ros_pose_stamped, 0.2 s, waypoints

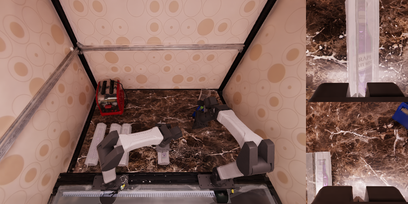R 278 -202 129, 28 37 -88, -3 -92 -40, 0. L 147 6 77, 25 1 -97, -2 -100 -2, 3. Camera -125 62 876, 64 -1 -77, -1 -100 0
right_pose: {position: {x: 0.2784, y: -0.2025, z: 0.1288}, orientation: {x: -0.970, y: 0.041, z: -0.135, w: 0.198}}
right_gripper: {position: 0.0000}
left_pose: {position: {x: 0.1469, y: 0.0058, z: 0.0766}, orientation: {x: -0.992, y: 0.013, z: -0.126, w: 0.008}}
left_gripper: {position: 0.0025}

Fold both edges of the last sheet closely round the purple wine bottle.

right_pose: {position: {x: 0.2730, y: -0.1723, z: 0.1068}, orientation: {x: -0.958, y: 0.053, z: -0.120, w: 0.256}}
right_gripper: {position: 0.0013}
left_pose: {position: {x: 0.1468, y: 0.0058, z: 0.0766}, orientation: {x: -0.992, y: 0.013, z: -0.126, w: 0.008}}
left_gripper: {position: 0.0000}
